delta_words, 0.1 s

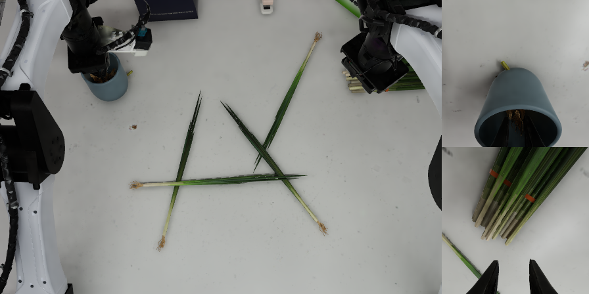R 217 807 432, 0 100 9, 58 8 -81, 29. L -278 807 472, -1 100 -1, 15 -1 -99, 17. Camera 876, -5 93 35, 100 6 0

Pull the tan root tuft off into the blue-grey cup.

R left 69 near 38 tipnear 1 ccw 32 open 1 L right 2 up 18 tipaway 2 tipright 1 open 1
